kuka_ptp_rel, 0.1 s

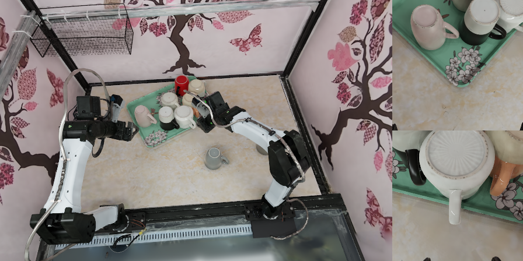R joints 31 99 72 -27 -7 -7, 378 -61 135, 44 40 -80, 64 -77 -3, 44. L joints -2 72 76 -61 16 13, 306 244 251, 50 -28 -82, -36 -93 10, 92. Camera -130 -11 956, 49 -2 -87, -7 -100 -2

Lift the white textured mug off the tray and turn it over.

R: PTP_REL {A1 0.29, A2 0.43, A3 0.51, A4 -0.09, A5 0.15, A6 0.20}
R: GRIP(43.6)
L: GRIP(92.8)
